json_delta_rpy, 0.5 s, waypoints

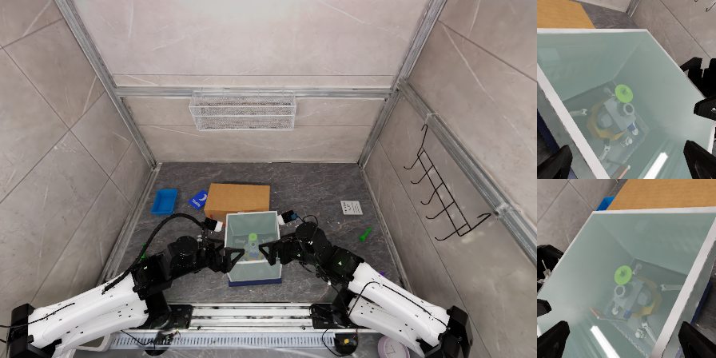R 179 -70 209, 45 71 -54, 52 -70 -49, 95. L 165 65 203, 50 -73 -46, -52 -68 52, 95. Camera -131 -48 905, 65 -1 -76, 0 -100 1

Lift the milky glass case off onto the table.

{"right": {"position": {"x": -9.5, "y": 20.0, "z": 83.7}, "rotation": {"roll": 4.7, "pitch": -2.3, "yaw": 4.1}}, "left": {"position": {"x": -9.5, "y": -16.5, "z": 84.6}, "rotation": {"roll": -5.0, "pitch": -2.5, "yaw": -3.5}}}
